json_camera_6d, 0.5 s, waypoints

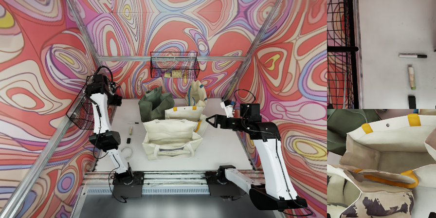R 281 65 647, -54 -4 84, 84 12 54, 92. L -342 -43 780, -14 22 96, 99 12 11, 92. Camera 893, -1 -63 -77
{"right": {"position": [0.281, 0.065, 0.647], "rotation": [0.125, -0.992, 0.031, 0.835, 0.122, 0.536], "gripper": 0.092}, "left": {"position": [-0.342, -0.043, 0.780], "rotation": [0.089, -0.967, 0.238, 0.986, 0.119, 0.115], "gripper": 0.092}}

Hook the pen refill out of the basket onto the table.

{"right": {"position": [0.280, 0.065, 0.647], "rotation": [0.124, -0.992, 0.031, 0.835, 0.121, 0.537], "gripper": 0.092}, "left": {"position": [-0.360, -0.029, 0.807], "rotation": [0.107, -0.938, 0.330, 0.982, 0.151, 0.110], "gripper": 0.092}}
